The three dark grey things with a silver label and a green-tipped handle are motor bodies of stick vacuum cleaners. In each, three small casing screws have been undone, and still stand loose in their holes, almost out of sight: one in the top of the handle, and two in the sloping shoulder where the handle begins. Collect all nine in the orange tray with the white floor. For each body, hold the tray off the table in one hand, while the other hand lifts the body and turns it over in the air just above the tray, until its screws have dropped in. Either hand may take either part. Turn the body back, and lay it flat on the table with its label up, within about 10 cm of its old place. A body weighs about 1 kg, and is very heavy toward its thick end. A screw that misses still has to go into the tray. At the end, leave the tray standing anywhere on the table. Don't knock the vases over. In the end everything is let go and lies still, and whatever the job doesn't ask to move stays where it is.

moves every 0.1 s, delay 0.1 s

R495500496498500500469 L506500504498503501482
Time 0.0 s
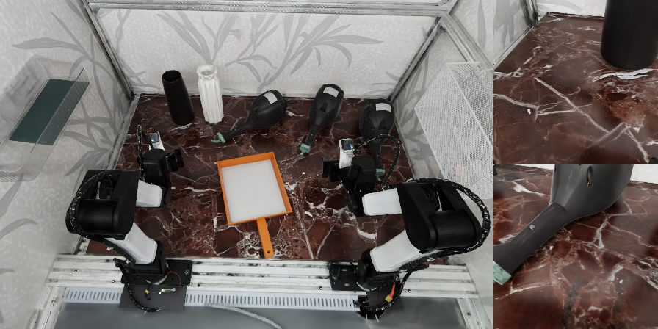C558 R578694380498541591599489508094 L424690384474537589596505527094

R490500491497500501469 L512499508497507502482
R479499480494501502483 L527497518492515503490
R470496472492502503500 L540493528490523505500
R462496461489503503500 L555489536486531506500
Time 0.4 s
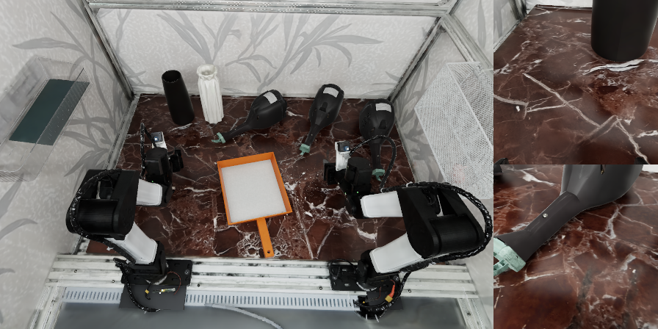C558 R573695377495545589599490511063 L428691386480541589598507519076

R462500454485505503500 L563492536483537507500
R463506447482506502500 L568498532479540507500
R466507445481507500500 L569505528477541507500
R467502445482507499500 L570510522475542506500
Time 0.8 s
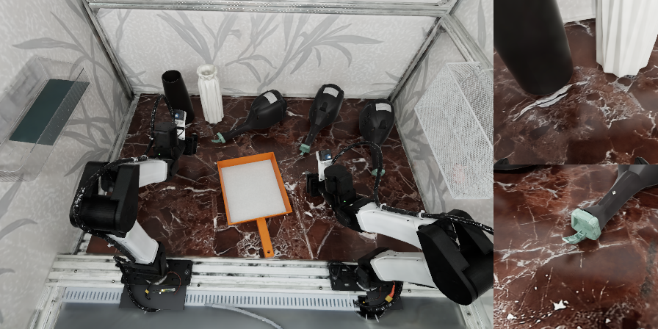C558 R555694362488555582598495518063 L446684400507550586598513485076

R468498445484507499500 L570509519476542505500
R469495443486507498500 L569507515477541503500
R471495441486507497500 L567505512479540501500
R472493440487507496500 L558506505482535500500
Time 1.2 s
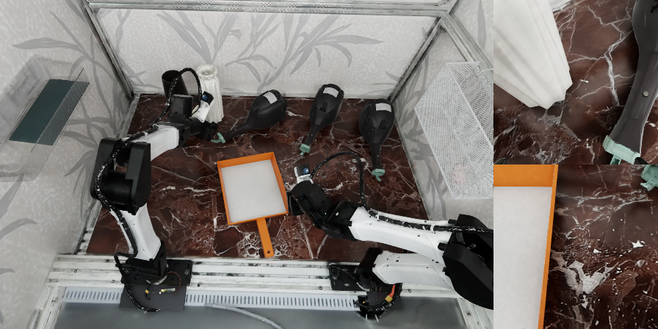C558 R534693341483569570597499525063 L470684413537567564581510443076

R473494440488507495500 L549506499484530499500
R476494441490508495500 L535506492487522500500
R478493443492508495500 L525504491490517499500
R483492452495509495500 L515502489493511499500
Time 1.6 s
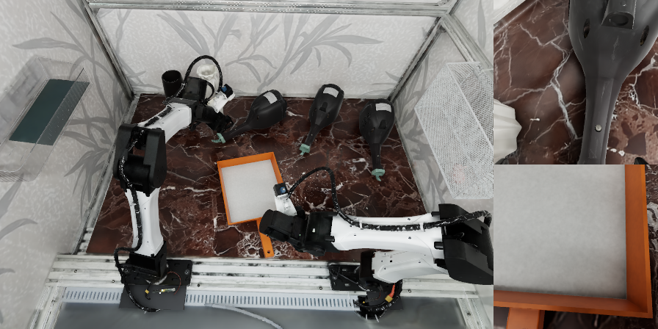C558 R519692320482579559596501528063 L482685415550573546566503425076

R487491460497509496500 L509500491495507499500
R496492475499509496500 L507499493497505499500
R501492485501508496500 L506497496498504499500
R507493495502507497500 L506497498499504499500
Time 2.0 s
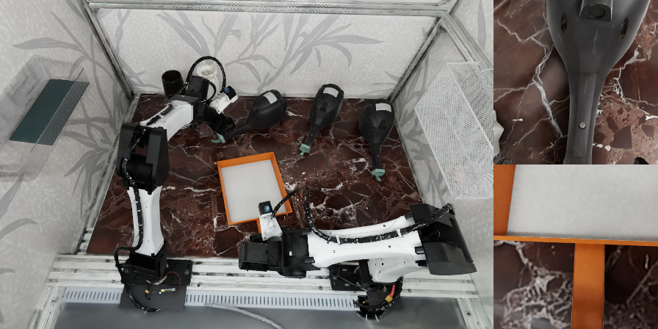C558 R511691308484582555597501525063 L482686413551575542564500423076

R508494501503505497500 L506496499499504499500
R508494503503504497500 L505497498500503499500
R507494504504503497500 L504499498
R505494504504502497500 L502501498
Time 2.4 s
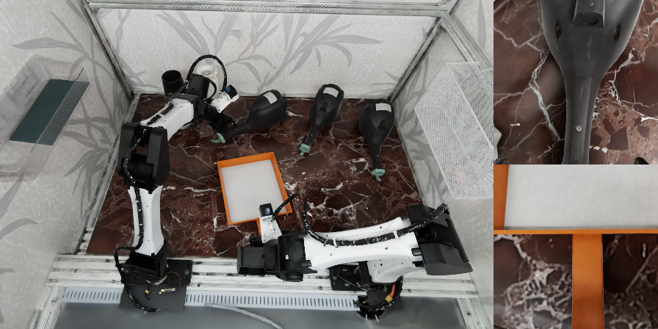C558 R512691306487583555598501521063 L484685413553575540561500421076

R504493504504501497500
R503494504504501498500
R503496503503501499500
R503498502
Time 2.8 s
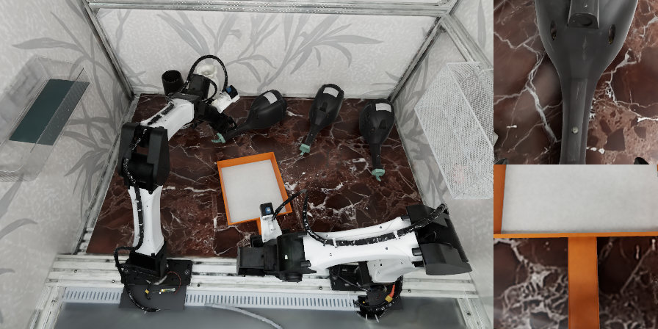C558 R513689307489582557598499520063 L484685413553575540561499421076

R501499501
hold
hold
hold
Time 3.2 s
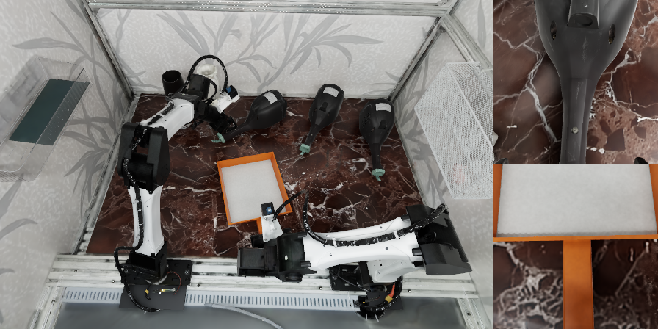C558 R513689307490581558598498520063 L484685413553575540561499421076

R500507499 L503504503
R501513497501499500500 L507507505500499499500
R502528496502498501500 L517515513501498498500
R504542495503498500500 L526522520503497497500
R504545497 L530528526504496496500
R499539498 L530529531506494496500
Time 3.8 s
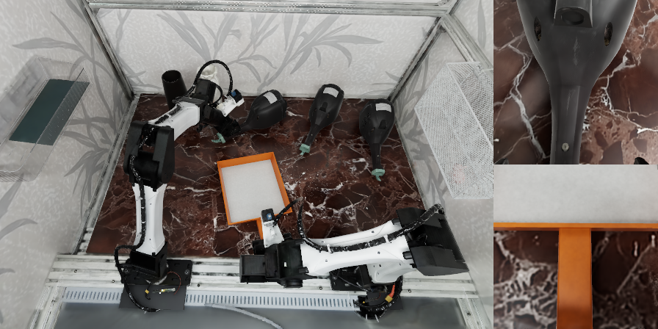C558 R515697306490580559597495522063 L490692414555575538560497420076

R496526500501501505500 L522525532508494496500
R496518500500501505500 L516522530509493496500
R498511500500500504500 L509516526508494497500
R500508500 L506513522508495498500
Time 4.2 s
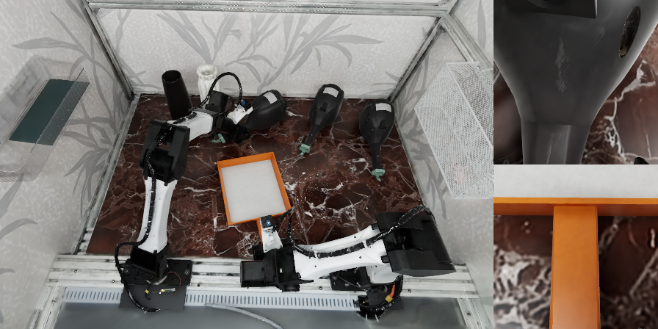C558 R514704306489579560598497522063 L497705418556573539561496421076

R502507500 L503509517506496499500
R503506500 L501508512504496499500
R504506501 L500508508502497500500
R505506501 L499508506501497501500
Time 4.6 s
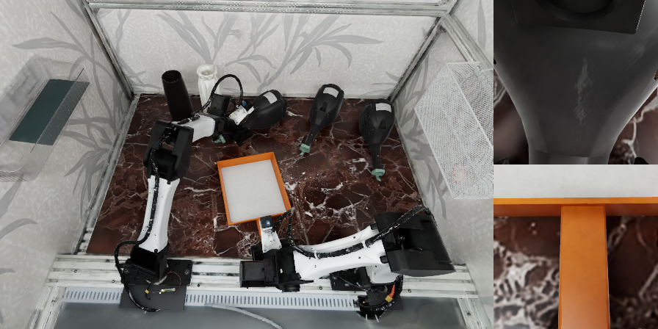C558 R513705306487579560598499522063 L499707422557569544562498422076

R505505501 L498508504500497501500
R502503500 L498508503500497501500
L498508503500497501500
L498508503499497501500
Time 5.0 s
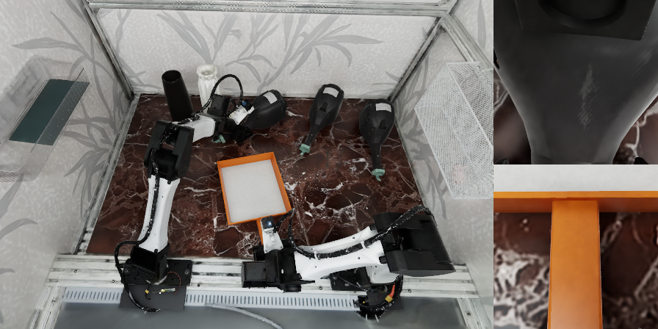C558 R514706306488579560598499522063 L499707422557568545563499422076

L498507502
L498507500
L498507499
L498507499
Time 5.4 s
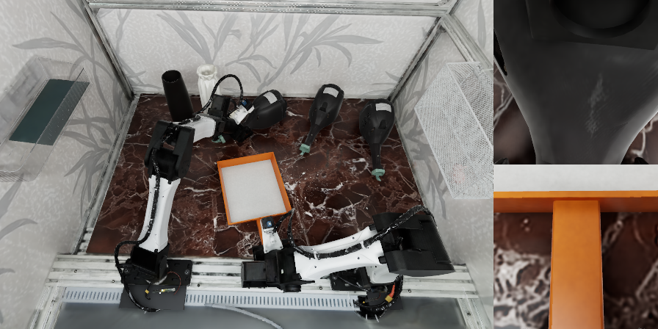C558 R514706306488579560598499522063 L499707423556568547564500423076

L497507498
L498506497
L498506496
L498506496
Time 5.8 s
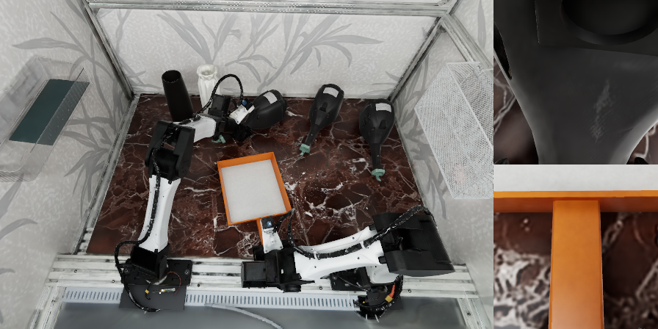C558 R514706306488579560598499522063 L499707424556568547564500423076

R501500500500500499460 L498506496498500501460
R501500500500500499460 L498506496498500501460
R501500500500500499460 L498506496498500501460
R501500500500500500473 L499506496497500501460
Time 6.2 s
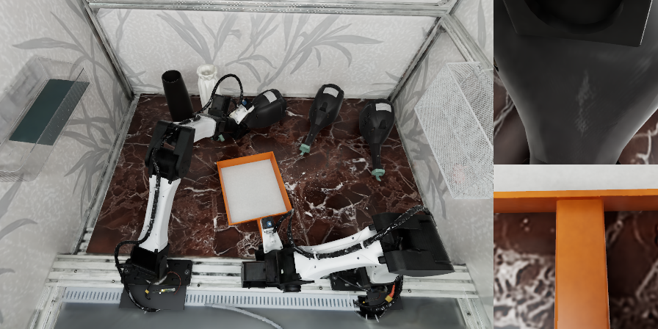C558 R514706306488579560598499522028 L499707424556568548565501424045

R501500500500500499473 L498506496498500501460
R501500500500500499473 L499506496498500501460
R500497500 L505476508507502496490
R500494500 L512447519516503492490
R499487500 L516412525525505488490
R499480500500501500490 L522377531534507485490
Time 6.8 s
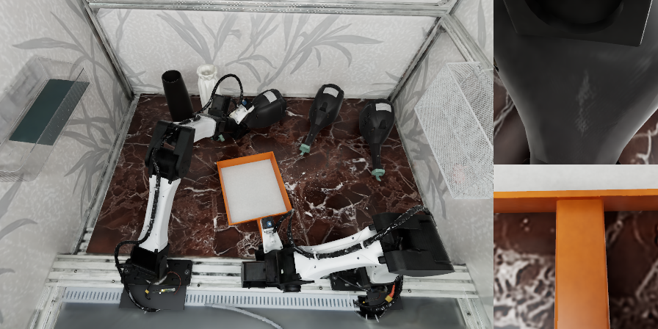C558 R514706306488579560598498522028 L499707424556568548565501424045

R496471501500503501490 L524344530541509483490
R493464501500505503490 L527312529548512481490
R488461502500509505490 L529294521553518482490
R490468502500508506490 L528296521553517482490
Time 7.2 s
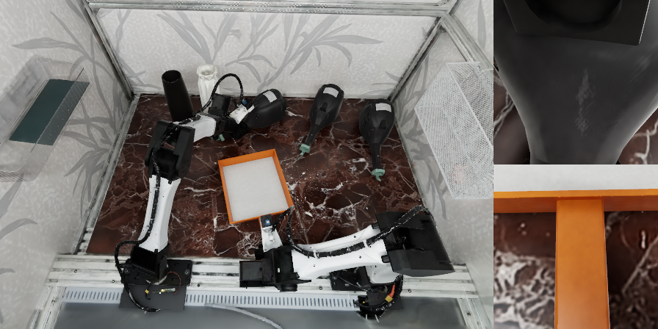C558 R515701306493579560598493520028 L499707424555569547564500423045

R494478502500507505490 L529299523554517481490
R497481503500509503490 L533282520561521480490
R497483503501508503490 L534283524562521479490
R493484503501506504490 L534285525561520477490
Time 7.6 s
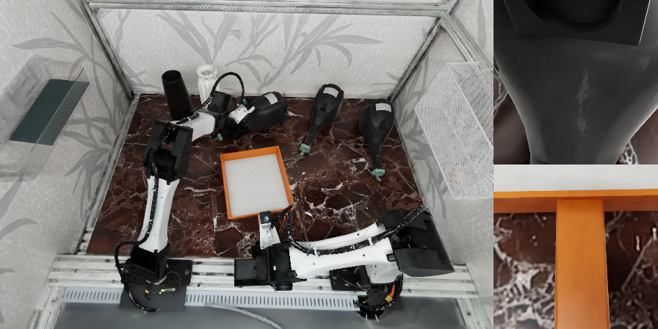C558 R513696306495579560599495514028 L498705420554572543560502420045

R496490503501504503490 L535287528560518475490
R498493503501503502490 L535288530560516474490
R496493503501502503490 L535288531560516473490
R494492503501502504490 L534288532560515473490
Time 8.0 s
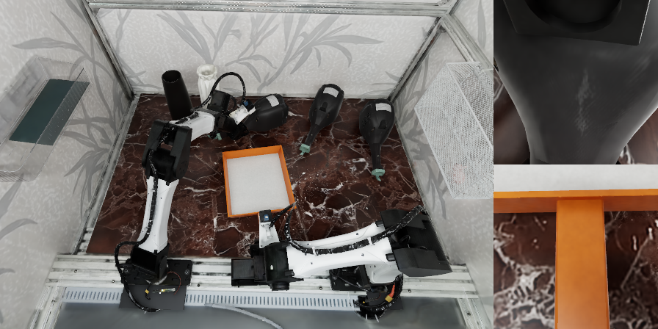C558 R513695306497580561599495511028 L498704419555573541557503418045

R494492503501502504490 L534290531559515473490
R495493502501501503490 L533299529557514474490
R495493503501505502490 L534303511560521478490
R494492505501508501490 L533315493563526483490
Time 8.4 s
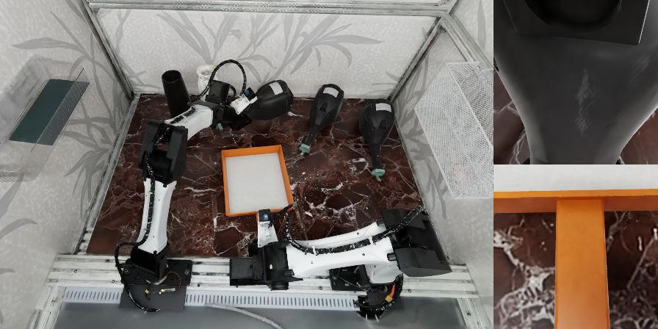C558 R511693306495579560599498510028 L502684423562561548553512416045

R493494506501510500490 L533338476564529488490
R495498507501510499490 L532362464563530492490
R501501507501509498490 L530391456561528495490
R503502506501507497490 L528413452558526497490
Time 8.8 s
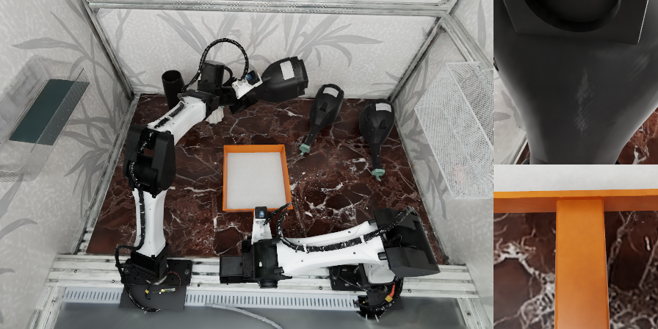C558 R507691307498580561600501502028 L507657417575542551535540415045

R504501504501504498490 L524428453557523497490
R504501503501502498490 L519433454557520496490
R504501503 L515433455558517494490
R504501503 L513431454559516492490
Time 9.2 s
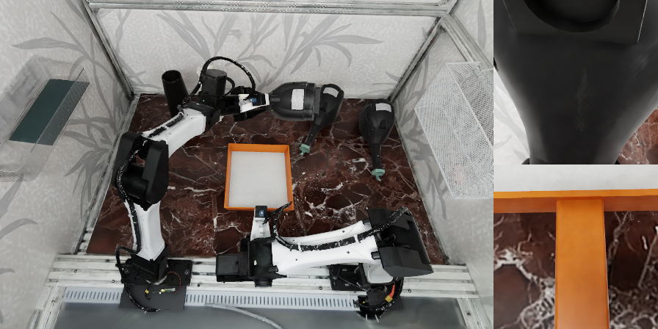C558 R507691307501579561600500498028 L514654401586530541508571430045

R504501503 L513430452559515490490
R503501503 L513432451559514489490
R503501502 L512436451556513487490
R502501502 L510441453553511487490
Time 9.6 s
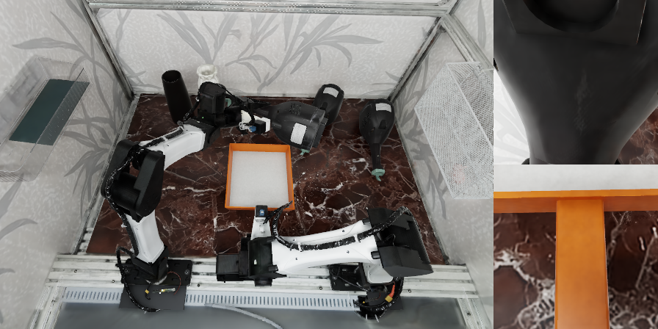C558 R508691308502579561600500497028 L517651390592517536499591459045

L505444459548508486490
L502447465544506485490
L499449470539503485490
L497451474536501485490
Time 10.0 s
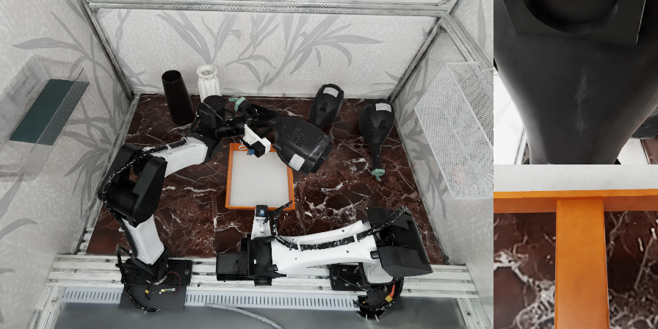C558 R508691308503579561600499497028 L522646378598500522500600499045

L496455476531499485490
L495458478528499485490
L495459480526498485490
L494461482524497486490
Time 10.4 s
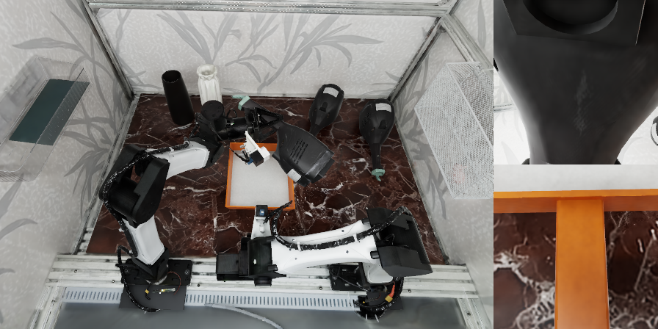C558 R508691308503579561600499497028 L524640371599490510507596526045

L495464485521496486490
L495467487519495487490
L496467489518495488490
L496468491518495488490
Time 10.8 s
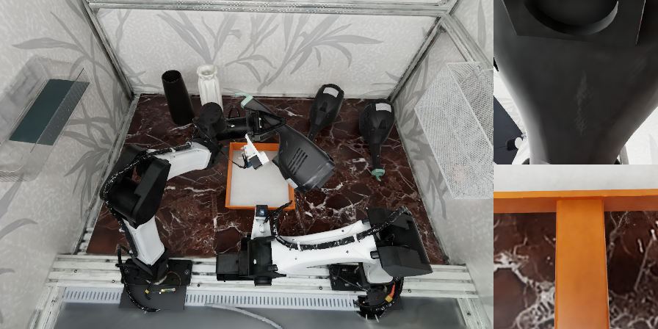C558 R508691308503579561600499497028 L525635364599484498515588545045

L496466493518495488490
L497463495518494488490
L499462498518494489490
L500462499518494489490
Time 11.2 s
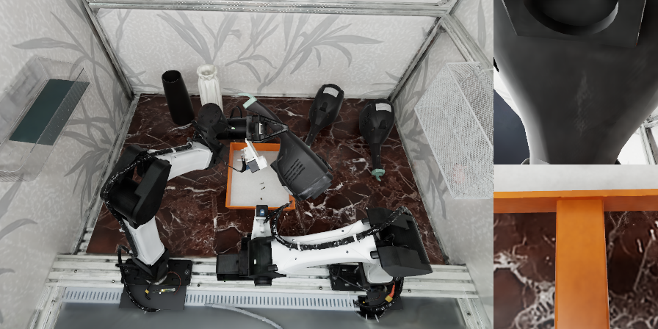C558 R508691308503579561600499497028 L526632359598484486521579558045

L500465501517493490490
L500468503515492491490
L500473507510491491490
L500475510505489491490
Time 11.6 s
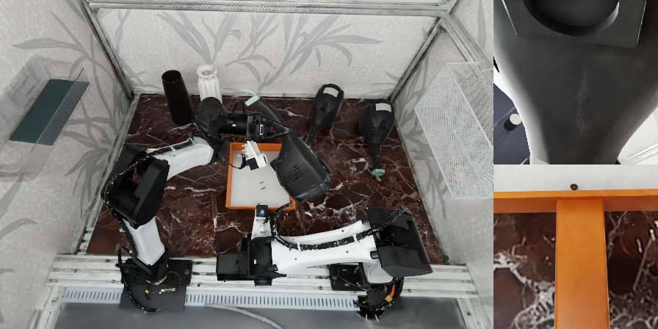C558 R508691308503579561600499497028 L526627354595486473530563572045

L500478514500487491490
L500480517497486491490
L501480518495485491490
L501480519494484491490
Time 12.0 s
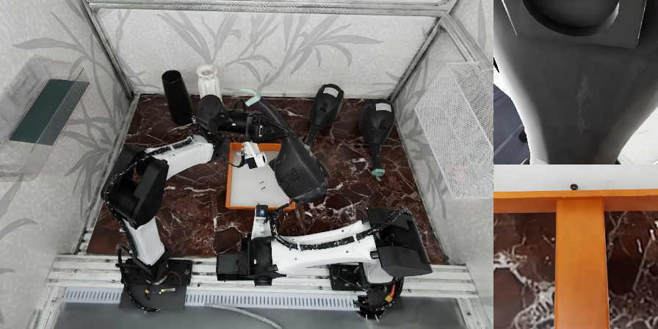C558 R508691308503579561600499497028 L526627352594488468533558574045

L501480520494483491490
L501480521493483491490
L501481521493483491490
L502483522493483491490
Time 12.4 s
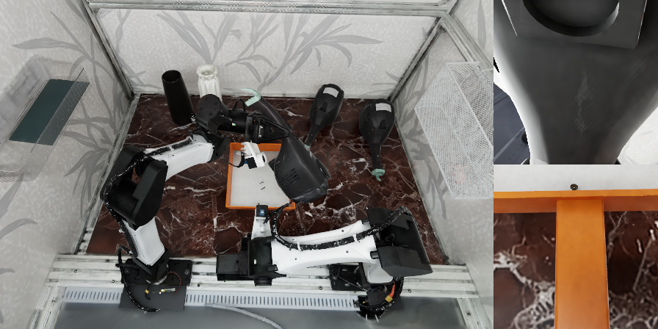C558 R508691308503579561600499497028 L526625352594487468533557575045

L502487525492483491490
L503490526492484492490
L502493526493484493490
L502495524494486494490
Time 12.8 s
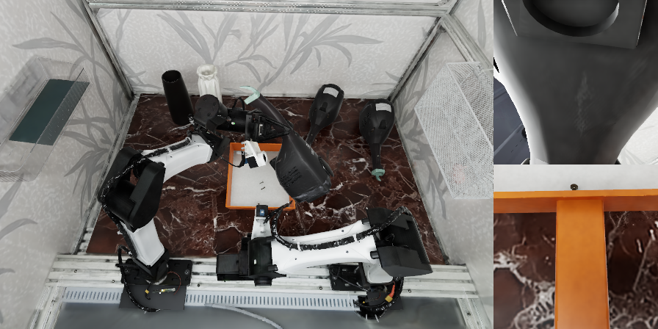C558 R508691308503579561600499497028 L526623352595485471532559574045

L502495522495487494490
L501494519497489495490
L501494517498490495490
L501495513498492496490
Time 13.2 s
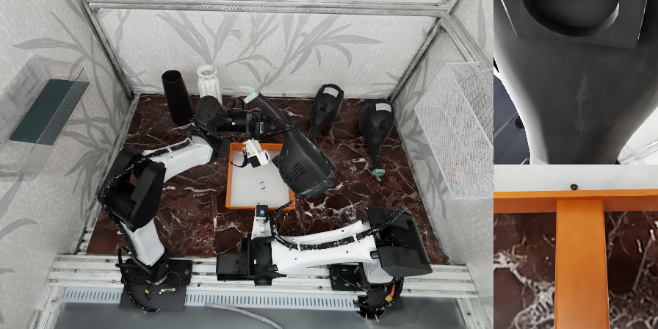C558 R508691308503579561600499497028 L526623354596482477529560574045

L501497509499495497490
L501499506500497498490
L500500503
hold
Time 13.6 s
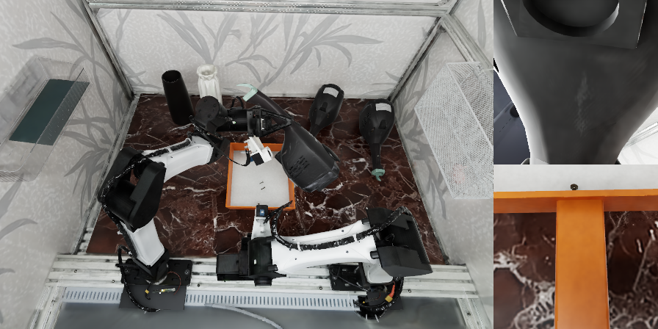C558 R508691308503579561600499497028 L526621357596479483526561575045

hold
hold
hold
L501502499
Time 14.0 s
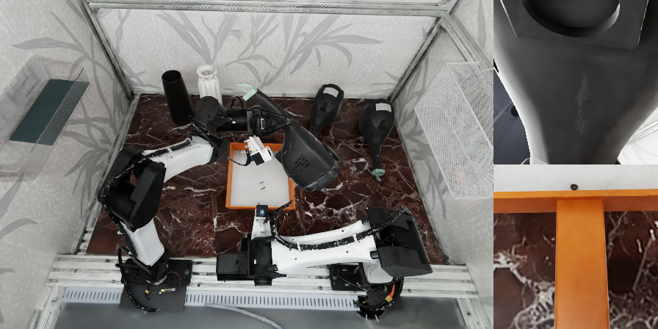C558 R508691308503579561600499497028 L526621357596478484526560575045

L501502499
L501503500
L501503500
L501503500
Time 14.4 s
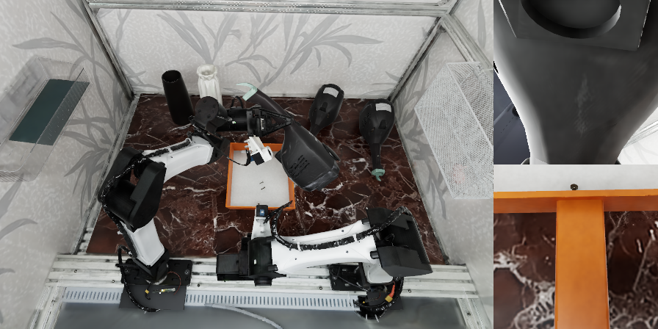C558 R508691308503579561600499497028 L526621357596478484526560576045

hold
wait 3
L499500501496499500490
L498501503493498499490
L496504510483494498490
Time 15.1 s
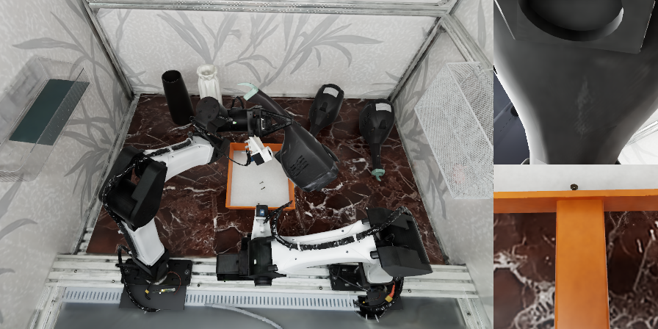C558 R508691308503579561600499497028 L527622358596478484526561575045

L494507516475491496490
L490510524466487496490
L487508529460484495490
L484506533457483495490
